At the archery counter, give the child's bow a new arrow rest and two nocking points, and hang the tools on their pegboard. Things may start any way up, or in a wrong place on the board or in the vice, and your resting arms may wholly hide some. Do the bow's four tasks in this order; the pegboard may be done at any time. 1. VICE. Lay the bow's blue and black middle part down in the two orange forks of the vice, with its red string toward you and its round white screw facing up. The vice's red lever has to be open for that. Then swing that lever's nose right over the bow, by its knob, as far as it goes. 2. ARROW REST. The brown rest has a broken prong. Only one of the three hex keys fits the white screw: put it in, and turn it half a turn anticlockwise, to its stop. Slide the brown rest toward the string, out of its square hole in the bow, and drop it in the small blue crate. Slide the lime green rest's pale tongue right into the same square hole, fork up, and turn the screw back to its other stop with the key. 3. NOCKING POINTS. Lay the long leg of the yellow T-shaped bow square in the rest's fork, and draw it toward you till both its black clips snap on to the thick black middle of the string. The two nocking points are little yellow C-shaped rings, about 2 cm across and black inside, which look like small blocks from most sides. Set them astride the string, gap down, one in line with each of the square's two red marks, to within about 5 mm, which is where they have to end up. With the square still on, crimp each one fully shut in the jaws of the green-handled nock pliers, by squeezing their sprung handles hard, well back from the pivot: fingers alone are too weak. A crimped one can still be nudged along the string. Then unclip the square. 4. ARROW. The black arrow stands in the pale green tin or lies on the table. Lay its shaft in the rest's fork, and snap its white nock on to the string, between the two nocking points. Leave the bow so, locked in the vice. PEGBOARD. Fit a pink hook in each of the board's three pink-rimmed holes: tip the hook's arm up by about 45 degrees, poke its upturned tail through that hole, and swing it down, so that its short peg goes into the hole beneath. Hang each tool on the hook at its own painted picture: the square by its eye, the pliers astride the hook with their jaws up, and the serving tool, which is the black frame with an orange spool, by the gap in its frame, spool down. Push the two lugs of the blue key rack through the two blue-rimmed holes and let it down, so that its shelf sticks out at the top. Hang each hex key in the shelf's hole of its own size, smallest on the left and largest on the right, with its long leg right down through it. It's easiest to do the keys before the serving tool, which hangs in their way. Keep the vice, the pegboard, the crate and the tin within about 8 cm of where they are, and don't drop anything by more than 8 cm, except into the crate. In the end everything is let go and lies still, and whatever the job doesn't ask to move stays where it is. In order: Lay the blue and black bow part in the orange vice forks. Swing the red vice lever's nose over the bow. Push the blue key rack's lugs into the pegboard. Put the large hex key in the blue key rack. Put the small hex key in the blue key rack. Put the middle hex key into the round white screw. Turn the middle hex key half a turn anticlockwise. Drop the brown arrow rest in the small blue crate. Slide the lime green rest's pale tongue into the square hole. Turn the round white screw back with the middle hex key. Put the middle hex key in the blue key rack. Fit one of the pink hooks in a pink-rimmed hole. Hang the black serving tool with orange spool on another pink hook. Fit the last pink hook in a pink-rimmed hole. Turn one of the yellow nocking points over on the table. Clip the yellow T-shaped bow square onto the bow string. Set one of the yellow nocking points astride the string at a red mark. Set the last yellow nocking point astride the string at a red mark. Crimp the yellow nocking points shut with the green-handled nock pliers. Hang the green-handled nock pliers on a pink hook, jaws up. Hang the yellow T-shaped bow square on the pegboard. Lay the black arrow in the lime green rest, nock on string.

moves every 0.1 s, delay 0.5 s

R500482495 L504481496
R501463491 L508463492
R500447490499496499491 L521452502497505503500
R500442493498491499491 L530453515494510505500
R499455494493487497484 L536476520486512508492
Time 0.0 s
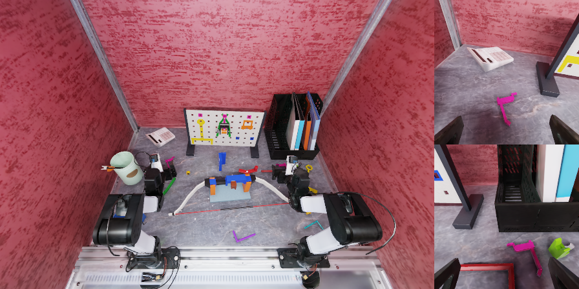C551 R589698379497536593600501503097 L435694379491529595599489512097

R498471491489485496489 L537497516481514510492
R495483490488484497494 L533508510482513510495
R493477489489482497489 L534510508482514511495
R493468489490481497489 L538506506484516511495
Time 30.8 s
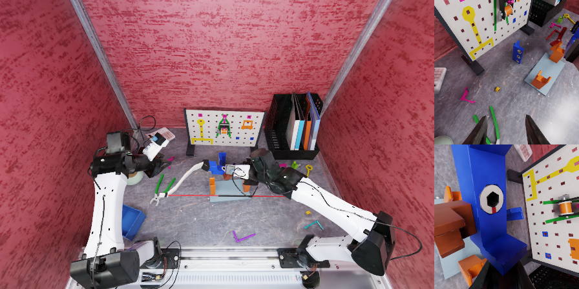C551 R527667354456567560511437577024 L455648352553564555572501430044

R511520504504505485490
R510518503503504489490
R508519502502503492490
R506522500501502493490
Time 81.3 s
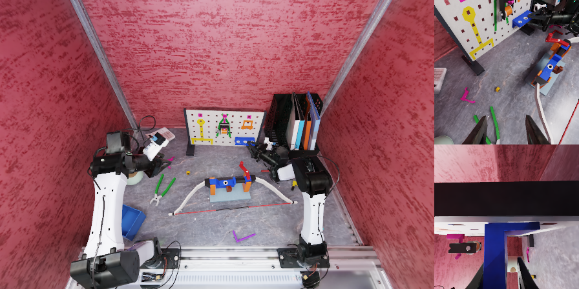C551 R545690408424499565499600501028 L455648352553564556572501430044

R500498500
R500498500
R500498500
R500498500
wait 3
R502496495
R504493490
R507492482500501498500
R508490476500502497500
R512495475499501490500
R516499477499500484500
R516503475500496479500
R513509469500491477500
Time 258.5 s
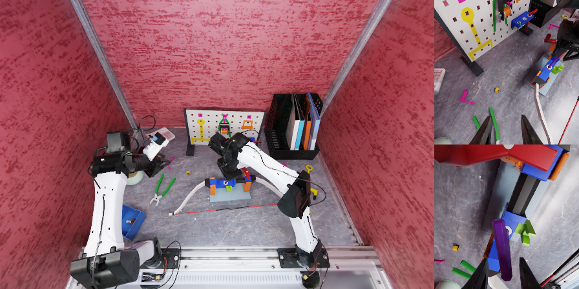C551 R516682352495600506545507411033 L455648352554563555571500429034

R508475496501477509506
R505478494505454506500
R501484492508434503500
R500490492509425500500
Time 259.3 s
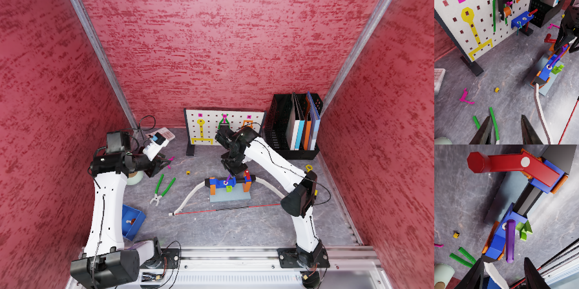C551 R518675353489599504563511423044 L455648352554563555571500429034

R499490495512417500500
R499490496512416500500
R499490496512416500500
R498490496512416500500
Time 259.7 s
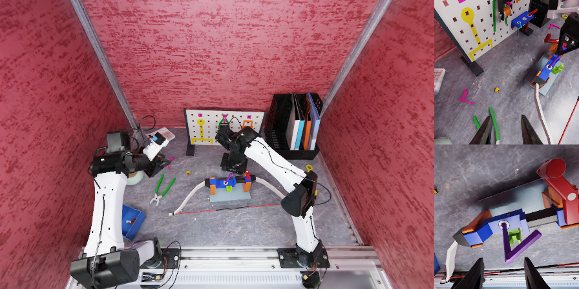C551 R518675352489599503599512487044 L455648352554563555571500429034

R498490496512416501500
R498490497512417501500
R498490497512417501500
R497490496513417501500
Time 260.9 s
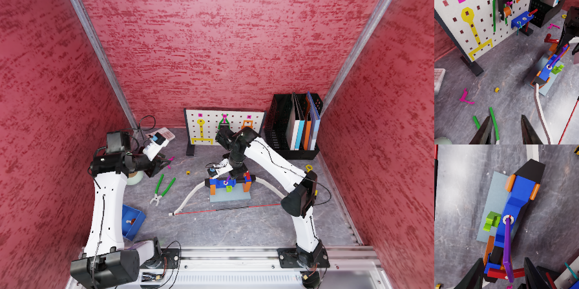C551 R519676351491600502455494589044 L455648352554563555571500429034

R497497498
R498501499
R498503500
R499503500
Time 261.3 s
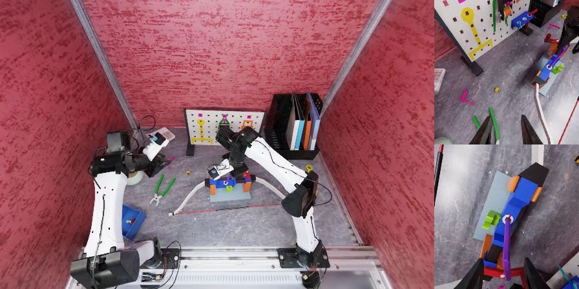C551 R519675351489599504449491586044 L455648352554563555571500429034

R500503500
R500502500
R500502500
hold
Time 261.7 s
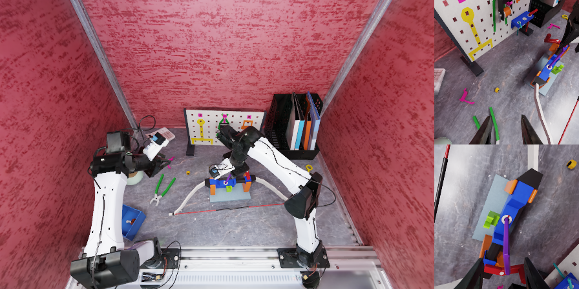C551 R519672351486599505449489585044 L455648352554563555571500429034

R500502500
hold
hold
R502508503499498502500
R503513505498497504500
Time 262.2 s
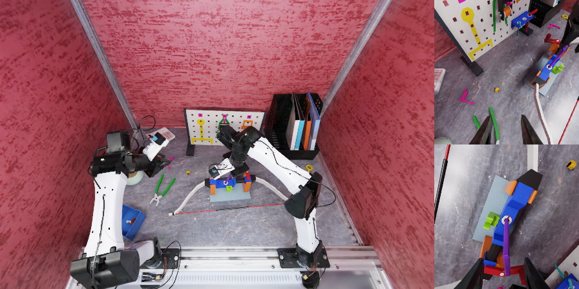C551 R519673351486599504449489585044 L455648352554563555571500429034

R502514506499495505500
R500505507502495507500
R496498506504495507500
R495495503504496506500
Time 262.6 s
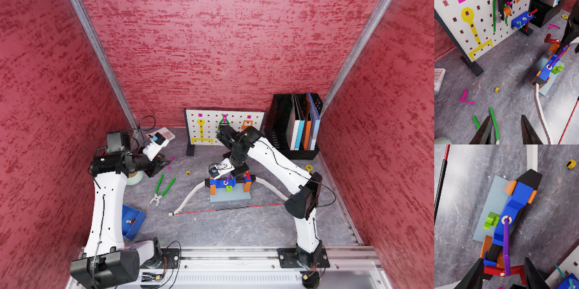C551 R519673351486599504450489586044 L455648352554563555571500429034

R496494503504497505500
R497497501503497504500
R496498500502497504500
R496496500503497503500
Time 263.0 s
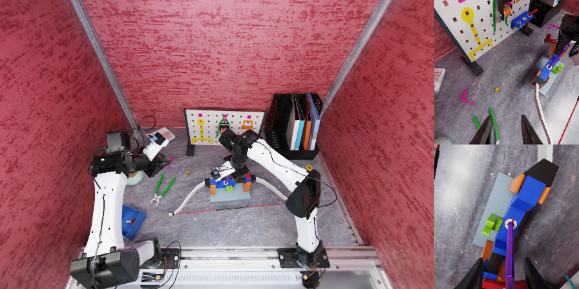C551 R520681352486599499449493586044 L455648352554563555571500429034

R497493500503497503500
R498492500503498503500
R500492500502498502500
R499491500502498502500
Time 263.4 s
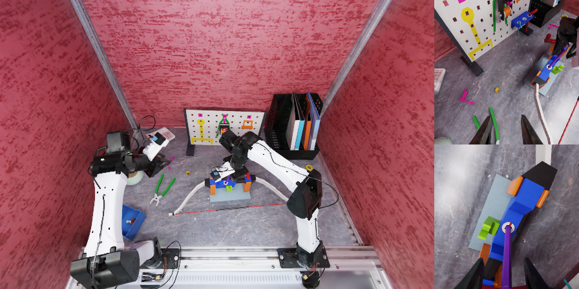C551 R519683352483599500448492585044 L455648352554563555571500429034

R499491499502498502500
R499491499502498502495
R500492500502498502495
R500495500
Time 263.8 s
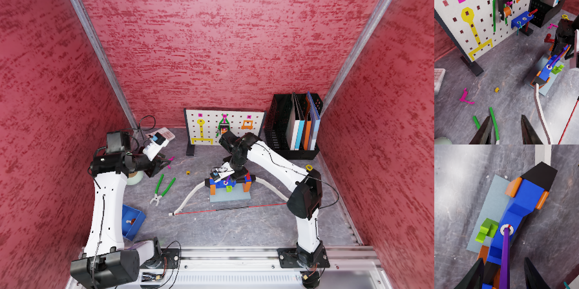C551 R519684352483598500448491585044 L455648352554563555571500429034

hold
hold
R499502501
R499502501500501500461
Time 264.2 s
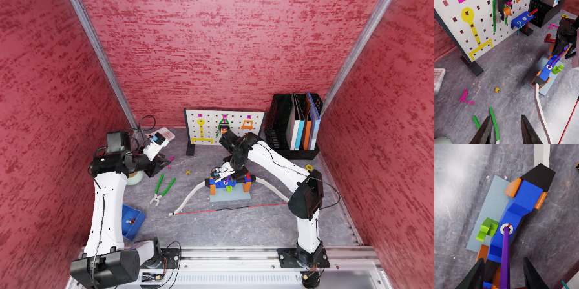C551 R519682352481598501447489584041 L455648352554563555571500429034

R499502501500501500460
R500502501500501500483
R500502501500501500493
R500502501500501500493
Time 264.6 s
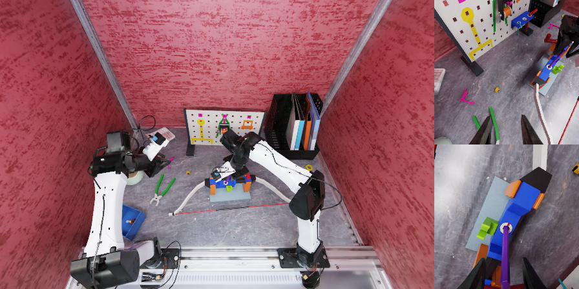C551 R519681352480598502446488584039 L455648352554563555571500429034

R500502500500500500493
hold
hold
hold
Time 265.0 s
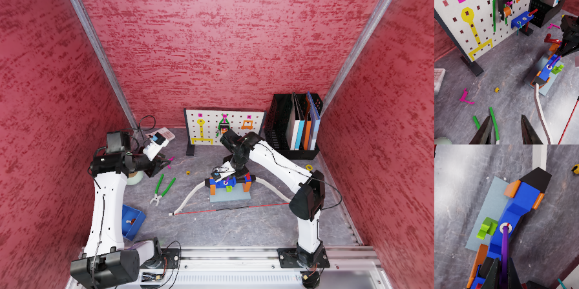C551 R519681352480598502446488584008 L455648352554563555571500429034

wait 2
R497501499500500497493
R495501498500500494493
R495501500501500492493
R495501499501500490493
R495501499501500490493
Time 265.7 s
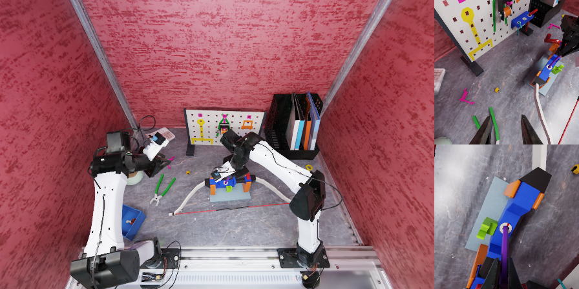C551 R519681352480598502446487584008 L455648352554563555571500429034

R495501499501501490493
R495501499501501490493
R495501499501501491493
R497502499501500493493
R498503500501500495493
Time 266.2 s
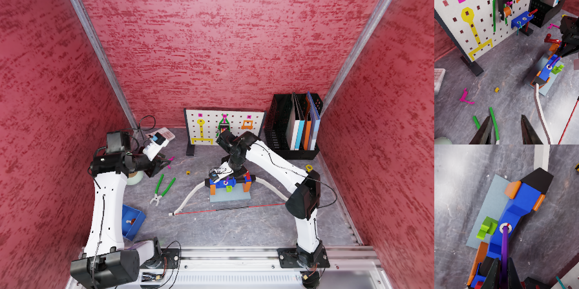C551 R518681352486599503445490583008 L455648352554563555571500429034

R499504500500500497493
R499505500
R499506500
R499507500
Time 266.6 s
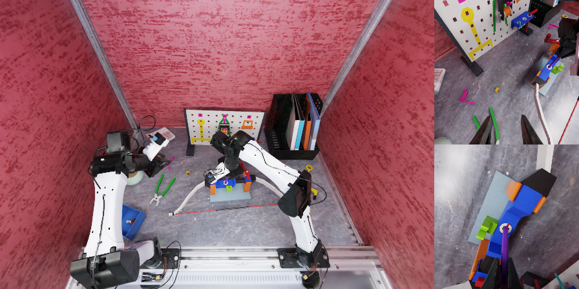C551 R516681352494600504444493583008 L455648352554563555571500429034

R499507500
R499507500
R499506500
R499506500
R499506500
R499504500
R500503500
R500502501
R500502500
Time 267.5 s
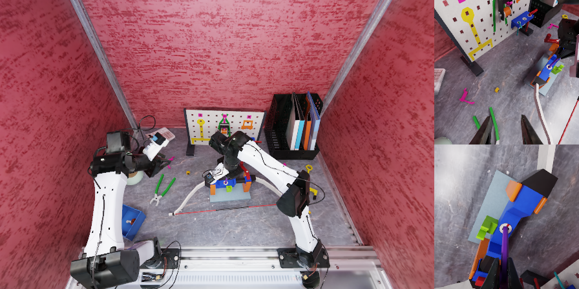C551 R516681352496600505444493583008 L455648352554563555571500429034

R500502500
R500502500
R500502500
R500502500
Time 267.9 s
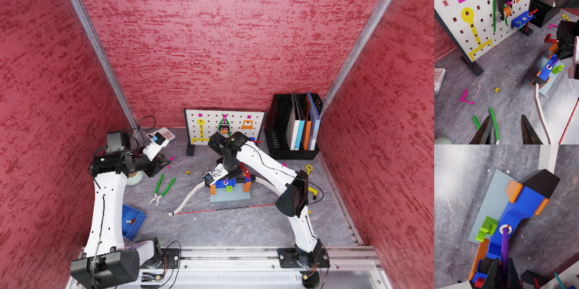C551 R516681352497600505444494583008 L455648352554563555571500429034

R500502500
R500502500
R500502500
R500502500500509500492
R500502500499517501492
R500502501499524501492
R500502501499527501492
R500502501499529501492
R500502501499531502492
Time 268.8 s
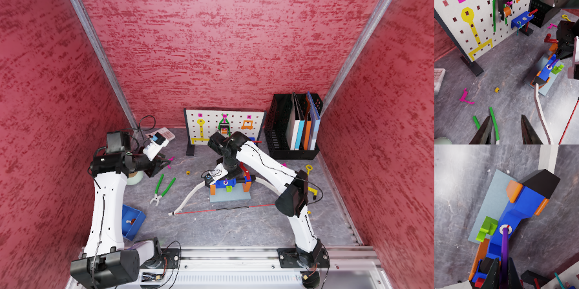C551 R516681352497600505445494583008 L455648352554563555571500429034

R500502501498531502492
R500502501498532502492
R500502501498532502492
R500502501498532502492
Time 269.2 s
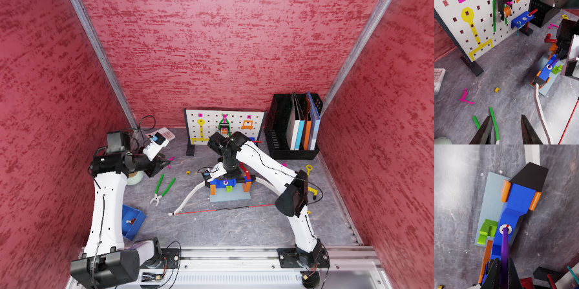C551 R516681351498600505463494593008 L455648352554564555571500429034

R500502501498532502492
R500502502499532502492
R500502502498532502492
R500502502499532502492
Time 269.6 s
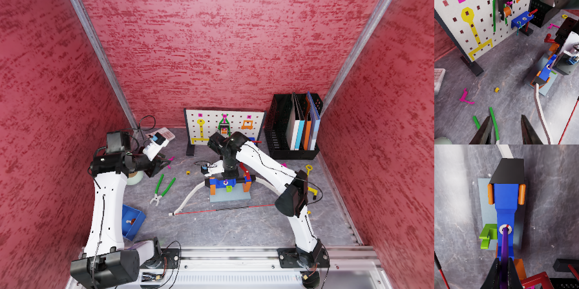C551 R516681351498600505490495599008 L455648352554564555571500429034

R500502502499524502492
R500502502499516501492
R500502502500509501492
R500502502500505501492
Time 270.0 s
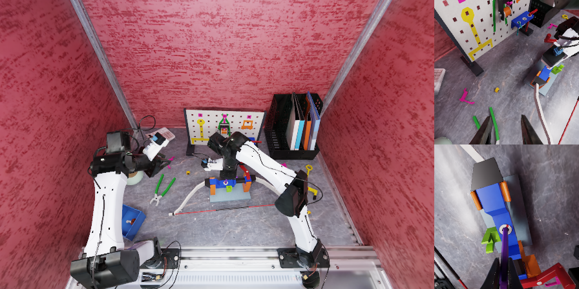C551 R515681351498600505519496598008 L455648352554564555571500429034

R500502502500503501492
R500502502
R500502502
R500502502
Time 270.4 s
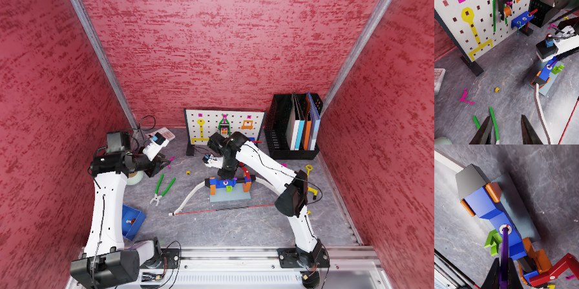C551 R515681351498600505539496592008 L455648352554564555571500429034

R500502502
R500502502
R500502502
R500502502
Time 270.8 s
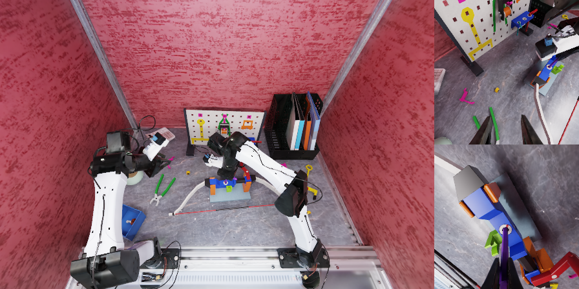C551 R515681351498600505542497591008 L455648352554564555571500429034

R500502502
R500502502500509501492
R500502502499518501492
R500502502499524502492
R501502502499528502492
R501502502499529502492
R501502502499530502492
R501502502499531502492
R501502502499531502492
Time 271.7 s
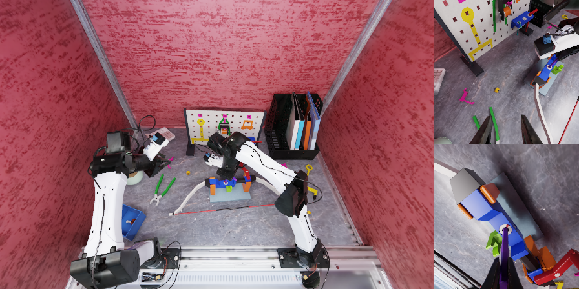C551 R515681351498600505549497587008 L455648352554564555571500429034

R501502502499531502492
R501502503499531502492
R501502503499531502492
R501502503499531502492
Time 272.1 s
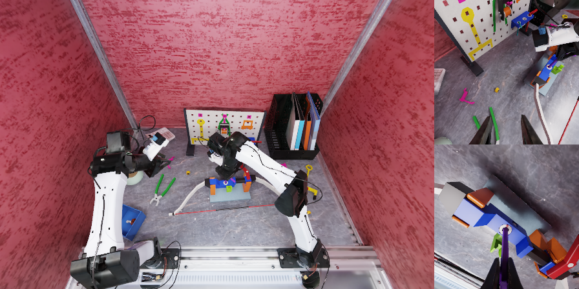C551 R515681351498600505571498571008 L455648352554564555571500429034

R501502502499531502492
R501502502499531502492
R501502502499531502492
R501502502499531502492
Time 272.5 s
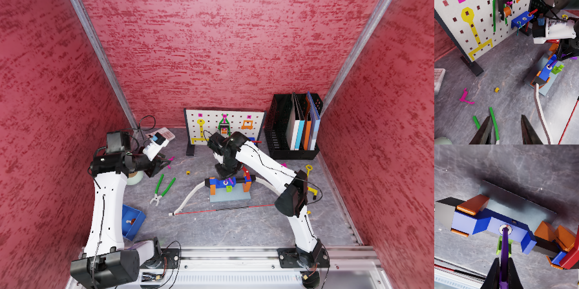C551 R515681351498600504588500548008 L455648352554564555571500429034

R501502502499531502492
R501502502499531502492
R501502502499531502492
R502502502499531502492
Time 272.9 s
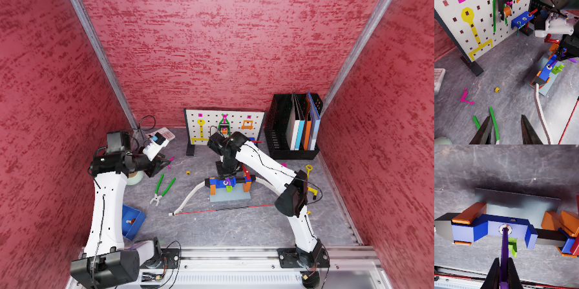C551 R515681351497600504598502521008 L455648352554564555571500429034

R502502502499531502492
R502502502499531502492
R502502502499531502492
R502502502499531502492
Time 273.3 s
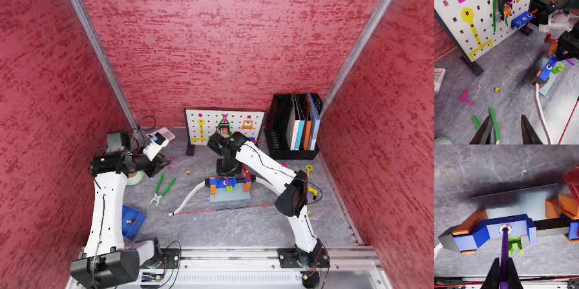C551 R515681351497600504600503492008 L455648352554564555571500429034

R502502502499531502492
R502502502499531502492
R502502502499531502492
R502502501499532502492
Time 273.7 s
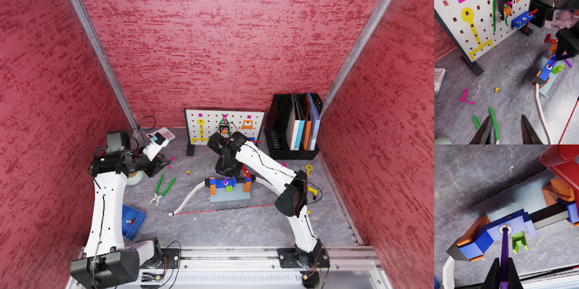C551 R515681351497600504593504464008 L455648352554564555571500429034

R502502501499532502492
R502502502499531502492
R503502502499531502492
R503502501499531502493
